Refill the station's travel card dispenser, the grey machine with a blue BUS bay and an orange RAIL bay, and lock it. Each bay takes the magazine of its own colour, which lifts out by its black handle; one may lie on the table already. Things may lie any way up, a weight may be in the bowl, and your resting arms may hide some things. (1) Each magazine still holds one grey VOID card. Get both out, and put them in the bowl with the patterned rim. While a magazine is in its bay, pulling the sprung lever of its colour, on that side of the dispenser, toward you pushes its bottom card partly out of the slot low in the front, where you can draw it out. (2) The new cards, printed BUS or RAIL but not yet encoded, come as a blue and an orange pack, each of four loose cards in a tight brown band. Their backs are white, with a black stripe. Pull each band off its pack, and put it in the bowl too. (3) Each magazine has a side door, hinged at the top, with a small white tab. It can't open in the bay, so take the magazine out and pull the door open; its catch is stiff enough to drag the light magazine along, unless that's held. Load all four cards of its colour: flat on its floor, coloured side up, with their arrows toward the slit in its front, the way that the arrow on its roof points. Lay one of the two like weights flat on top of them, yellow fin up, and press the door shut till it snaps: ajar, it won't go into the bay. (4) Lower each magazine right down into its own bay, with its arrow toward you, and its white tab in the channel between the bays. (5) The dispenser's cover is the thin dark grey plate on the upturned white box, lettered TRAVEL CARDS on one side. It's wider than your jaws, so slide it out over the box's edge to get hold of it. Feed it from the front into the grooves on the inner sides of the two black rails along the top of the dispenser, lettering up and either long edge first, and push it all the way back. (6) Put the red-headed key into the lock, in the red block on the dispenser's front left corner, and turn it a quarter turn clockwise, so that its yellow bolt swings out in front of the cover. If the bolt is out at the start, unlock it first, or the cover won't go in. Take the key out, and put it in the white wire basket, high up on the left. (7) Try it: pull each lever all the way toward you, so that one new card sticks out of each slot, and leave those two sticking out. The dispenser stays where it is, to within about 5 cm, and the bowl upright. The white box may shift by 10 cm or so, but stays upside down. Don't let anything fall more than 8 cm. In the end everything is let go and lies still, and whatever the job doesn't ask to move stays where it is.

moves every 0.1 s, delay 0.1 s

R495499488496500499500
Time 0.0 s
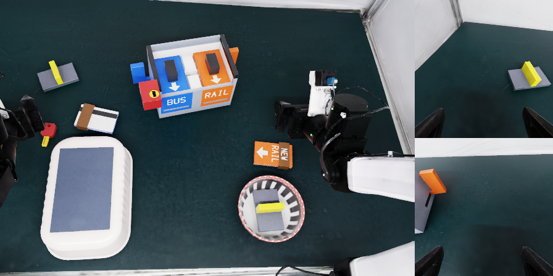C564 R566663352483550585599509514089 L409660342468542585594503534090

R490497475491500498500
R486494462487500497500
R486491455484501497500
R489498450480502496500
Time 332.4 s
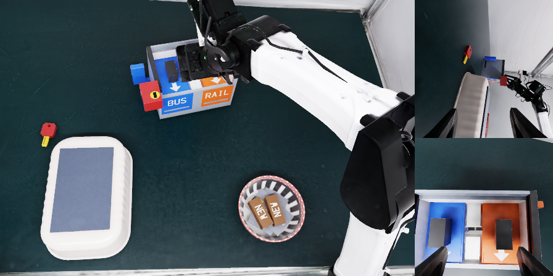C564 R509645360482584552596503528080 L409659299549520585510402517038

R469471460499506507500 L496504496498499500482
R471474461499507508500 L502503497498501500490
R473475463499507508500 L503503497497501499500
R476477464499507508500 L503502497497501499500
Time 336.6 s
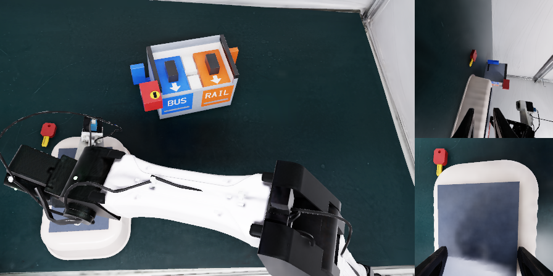C564 R457659300476590537597523507080 L408661298548522585510403520021

R478499498
R478500498
R480500497
R488500497
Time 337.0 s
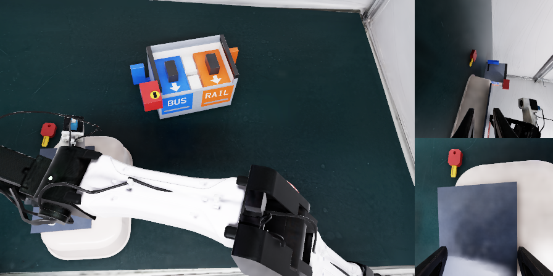C564 R449659300476589538597524507080 L408661298548522585510403520021

R495500497
R500500497
R500500498
R504491498
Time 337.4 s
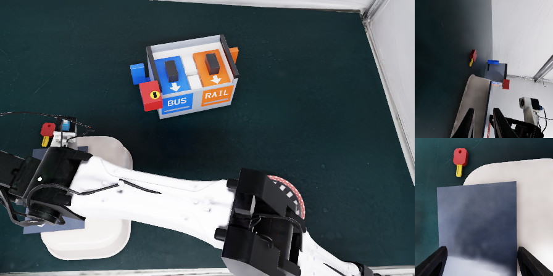C564 R448659300476589537597524506080 L408661298548522585510403520021

R509482499
R511477500
R513471501
R509470502
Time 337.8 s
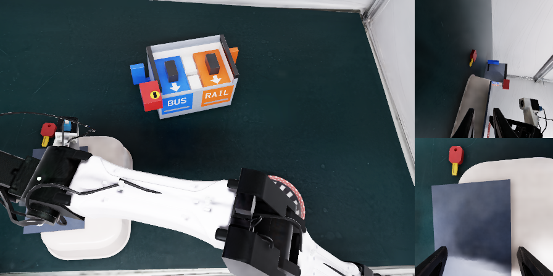C564 R450659299479591537598520506080 L408661298548522585510403520021

R506470502499500504500
R503472502500500505500
R502474502500499504500
R502476502500499504500
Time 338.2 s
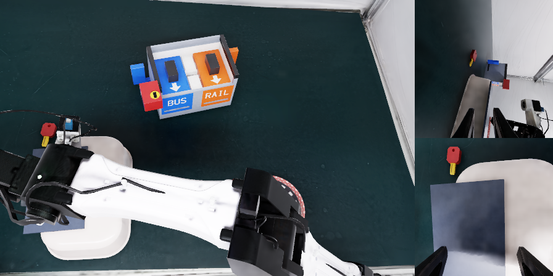C564 R451658299479591537598520506080 L408661298548522585510403520021

R502477502500499504500
R500479502500499504500
R500485502500500503500
R500495501
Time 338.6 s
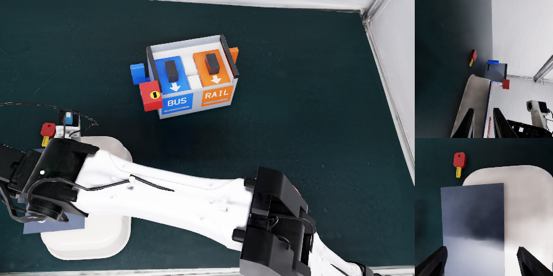C564 R451651299475590537597524507080 L408661298548522585510403520021

R501503500
R501505499
R500505499
R500505500
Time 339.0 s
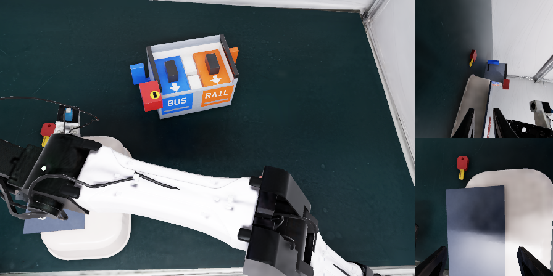C564 R451651299475590536597524506080 L408660298548522585510403520021

R500504500
R500504500
R500504500
R500504500
R500504500
R500504500
R500504500
R500504500
R500504500
R500504500
R500504500
R500504500
R508495500 L511500500500506500511
R516486500 L521500499500511500511
R525476500 L530501499499515499507
R529459501 L536502498498517499500
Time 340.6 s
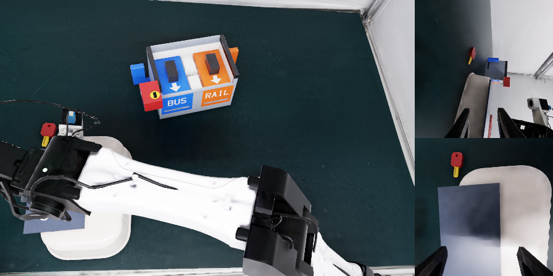C564 R455654299480591535598519506080 L412660298553522582513402517031

R530446502501500504500 L537503497497518499500
R530444501501499505500 L537504496497518499500
R532451499500499503500 L532503495497516500500
R534459497 L528503495497514500500
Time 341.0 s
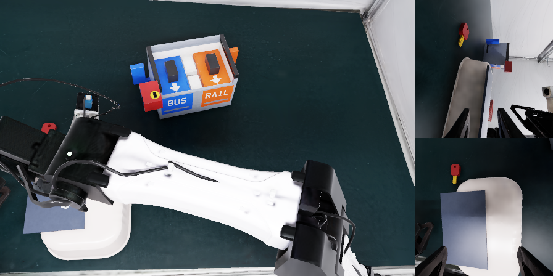C564 R462640301476590537597524505080 L423660299567521571515402515031

R530465496 L518503496497509500500
R527469496 L510503497497506500500
R520476496 L504503497497503500500
R514483496 L503503498497502501500
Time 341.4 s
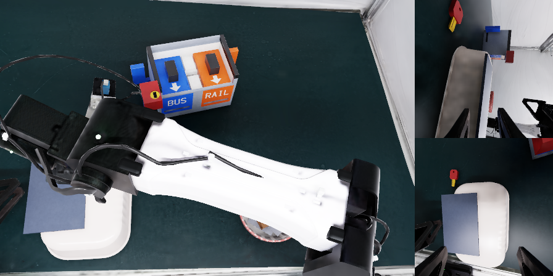C564 R469632301476590536597523505080 L427660298571521567516402514031

R510488496 L503503498497502501500
R507489497 L503503498497502500500
R507488497 L502504498497502501500
R506488497 L502504498
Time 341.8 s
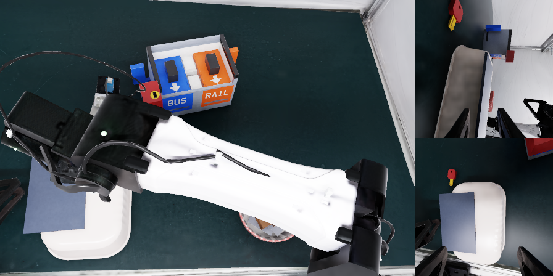C564 R470632301477591536597522506080 L427660298572522566516402515031

R505488498 L501503499
R504491499
R502496500
hold
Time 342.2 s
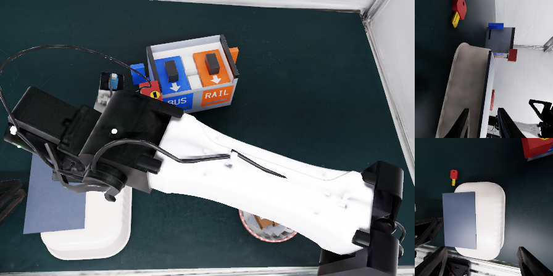C564 R471629300475590536597524506080 L427661298573524565517403517031

R500503500
R499503500
R499502500
hold
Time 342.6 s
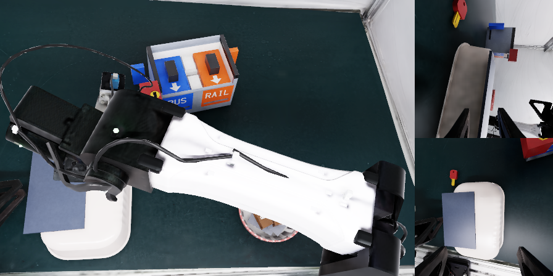C564 R471629300476590536597524506080 L427661298573524565517403517031

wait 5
L502500502
L504500503
L505500505
L504500507
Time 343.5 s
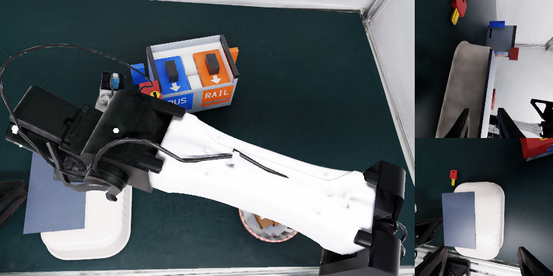C564 R471629300476590536597524506080 L429661298573525563518403517031

L503500509502498498500
L502500510502497498500
L501499511502497498500
L501498511503497498500
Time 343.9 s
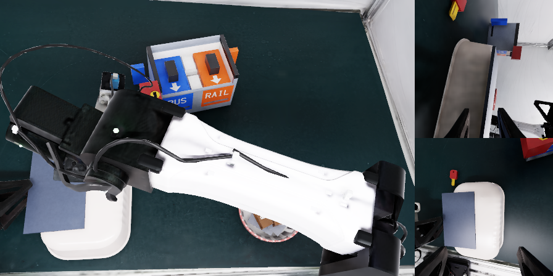C564 R471629300476590536597524506080 L432663299573526563519403518031

L501497512503498498500
L501497512503498498500
L501497512503498498500
L501496512503498498500
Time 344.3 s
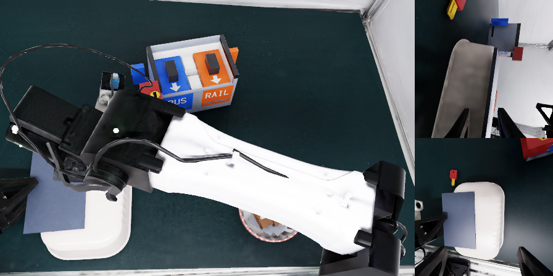C564 R471629300476590536597524506080 L434663300573526563519403518031

L499496511503498498500
L497495510503499499500
L495495508504499499500
L496495506504499499500
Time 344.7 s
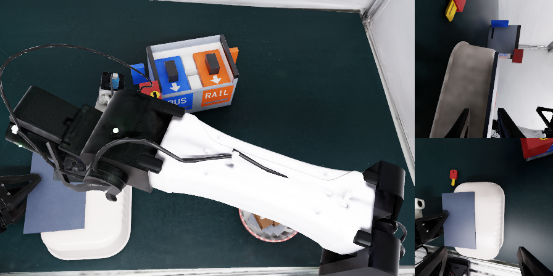C564 R471629300476590536597524506080 L434664302573525564517403519031

L497495505503500499500
L498495504503500499491
L498496503503500499491
L498497503502500500494
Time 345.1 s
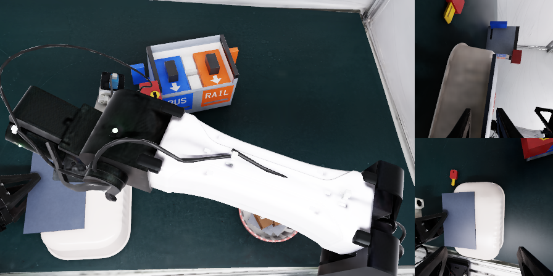C564 R471629300476590536597524506080 L434663302573524564517403517023

L498498502
L499499501
hold
L499500500500500500493
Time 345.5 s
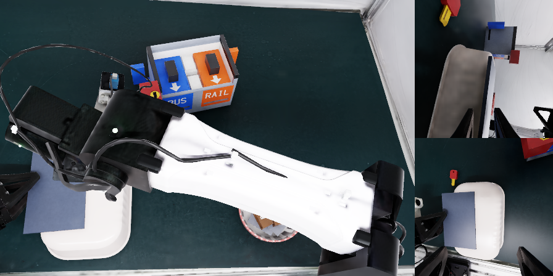C564 R471629300476590536597524506080 L434662303573523565517403516023

L499500500500500500493
hold
hold
hold
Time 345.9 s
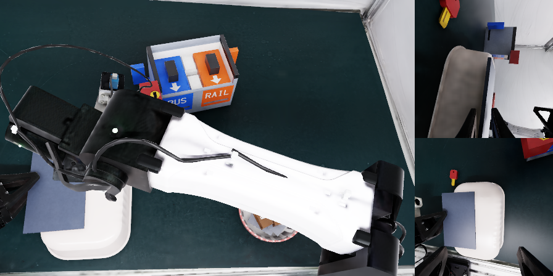C564 R471629300476590536597524506080 L433662303573523565517403515016

hold
L501497500
L501493500
L500490500
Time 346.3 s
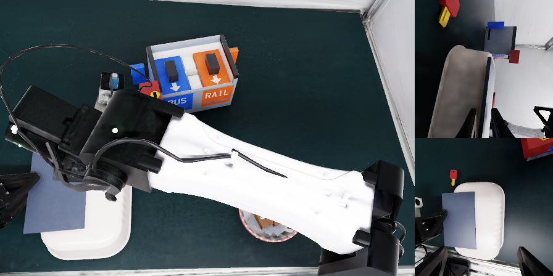C564 R471629300476590536597524506080 L434662303573523564517403515016

L499488500
L500488500
L501488499
L501491499
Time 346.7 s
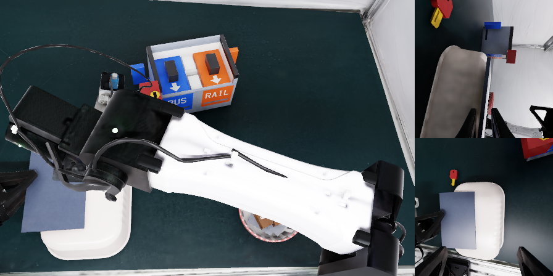C564 R471629300476590536597524506080 L433659303573523565518403515016

L500494500
L500497500
L500498500
L500498500500500500484
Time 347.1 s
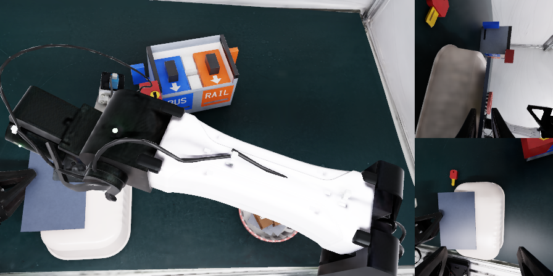C564 R471629300476590536597524506080 L434658303573523564517403516016

L500498501500500500484
L500498501500499500495
L499503500
L499503500
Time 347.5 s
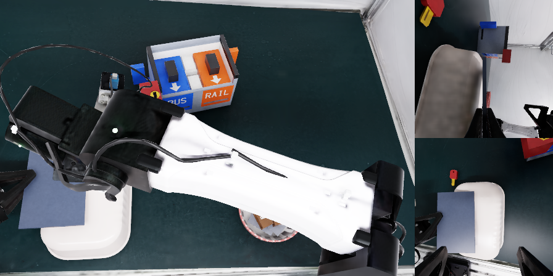C564 R471629300476590536597524506080 L433656303573522565516402515004

L500504499
L501504498
L500504498
L500504498
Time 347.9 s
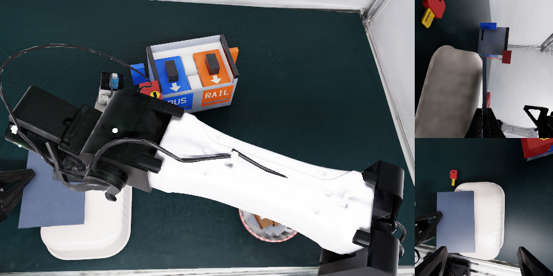C564 R471629300476590536597524506080 L433656303573522565516402515004

L501504499
L501504499
L500503499
L499503499
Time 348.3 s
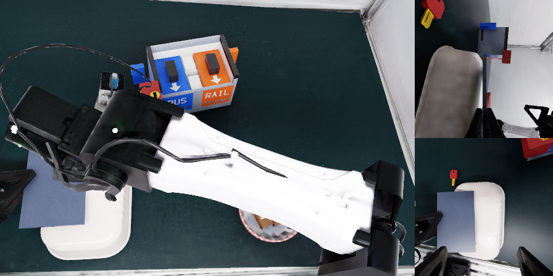C564 R471629300476590536597524506080 L434656303573521565516402514004

L500503499
L500503499
L500503499
L500503499
L500502499
L500502499
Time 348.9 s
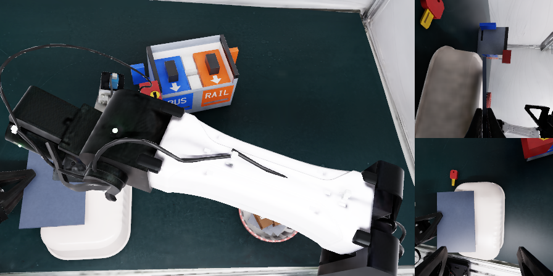C564 R471629300476590536597524506080 L434656303573521565517402513004

L500502499
L501502499
L501502499
L500502499
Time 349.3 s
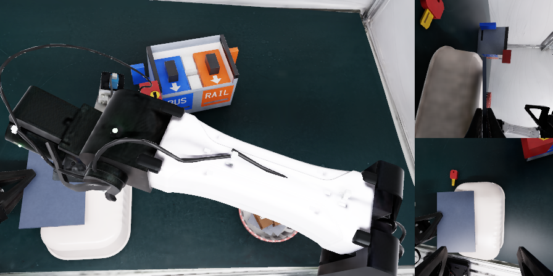C564 R471629300476590536597524506080 L433656303573521565516402514004

hold
R506495503500499499500 L500492499
R512490505500498499500 L501482499
R518485507500496498500 L504474496500501502496
R524481507500495498500 L506468495502502503497
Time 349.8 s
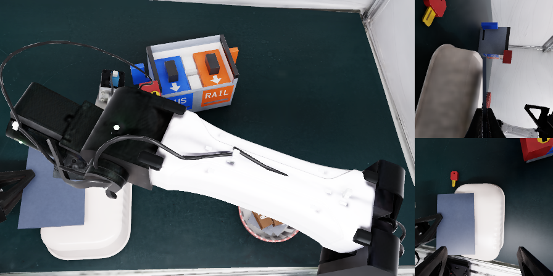C564 R472629302476590536597523506080 L434655302572526565518404519004

R528476504500494499500 L517469487506505505496
R531471501500492500500 L527470481509507508496
R527474497500493500500 L526474483511507506496
R531478495499491499500 L528478481510507505496
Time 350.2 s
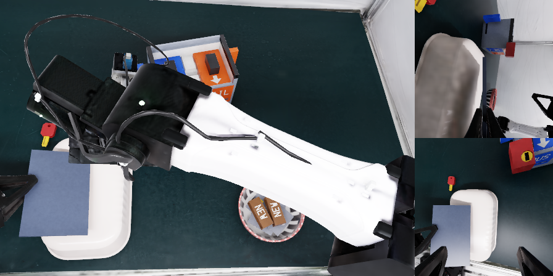C564 R478622306474590536597524510080 L440649296570535562533407515004

R535483494498490497500 L530482480508508504496
R540484492497488497500 L537482477509509506496
R541480490498487498500 L539479478512509507496
R538480487498486499500 L536480481510507506496
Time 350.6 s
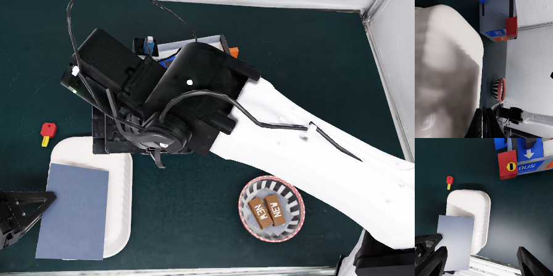C564 R487617307473590534596522517080 L451648288571540557546412505004

R538478483499483499500 L534482484508505504496
R540478481498481499500 L533483488509503505496
R533483482498484499500 L523481498510499502496
R527486482498485499500 L523476506514495501496
